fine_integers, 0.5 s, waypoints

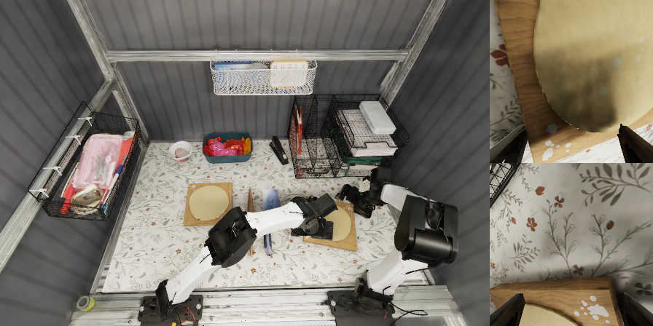R 349 -361 36, 37 22 -90, -48 -79 -39, 88. L 226 -201 31, 7 -37 -93, -28 -90 34, 88. Camera -117 65 882, 63 -1 -77, -2 -100 -1
34868,-36065,3571,-26633,8027,-4241,8780,22570,-20117,3100,27431,-3752,1757,8780

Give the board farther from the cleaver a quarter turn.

35034,-33978,3061,-26760,7308,-3763,8764,20639,-22020,3467,26963,-2952,2146,8780
